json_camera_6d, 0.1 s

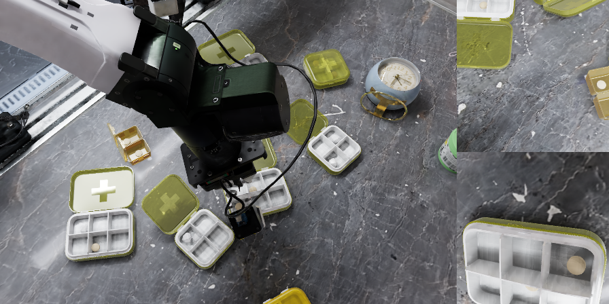R 20 36 556, 34 46 82, -91 40 15, 11. L -90 -158 581, 20 93 30, -95 26 -17, 25. Camera 569, 0 -46 -89
{"right": {"position": [0.020, 0.036, 0.556], "rotation": [0.260, 0.791, -0.554, -0.905, 0.399, 0.146], "gripper": 0.011}, "left": {"position": [-0.090, -0.158, 0.581], "rotation": [0.234, 0.254, -0.938, -0.951, 0.259, -0.167], "gripper": 0.025}}

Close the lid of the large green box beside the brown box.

{"right": {"position": [0.020, 0.036, 0.556], "rotation": [0.260, 0.791, -0.554, -0.905, 0.399, 0.146], "gripper": 0.000}, "left": {"position": [-0.065, -0.184, 0.615], "rotation": [0.388, 0.248, -0.888, -0.883, 0.376, -0.281], "gripper": 0.026}}
